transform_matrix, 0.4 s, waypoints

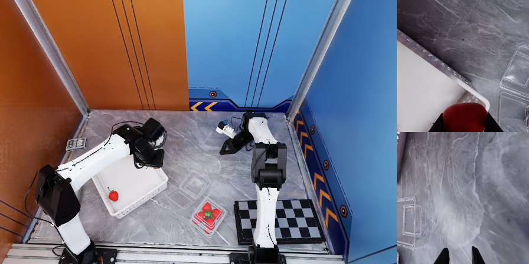R 438 -196 80, -6 63 -77, 72 -51 -47, 23. L 320 84 154, 20 -14 -97, -19 -98 10, 38. Camera -141 -108 920, 64 3 -77, 3 -100 -1
right matrix: 0.695 0.717 -0.056 0.438 0.580 -0.514 0.632 -0.196 0.424 -0.472 -0.773 0.080; gripper: 0.023
left matrix: 0.962 -0.190 0.196 0.320 -0.164 -0.977 -0.138 0.084 0.218 0.101 -0.971 0.154; gripper: 0.038

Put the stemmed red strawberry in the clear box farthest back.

right matrix: 0.696 0.716 -0.056 0.438 0.579 -0.513 0.634 -0.196 0.425 -0.473 -0.772 0.081; gripper: 0.022
left matrix: 0.982 0.148 0.118 0.301 0.169 -0.968 -0.185 -0.082 0.087 0.202 -0.976 0.143; gripper: 0.027
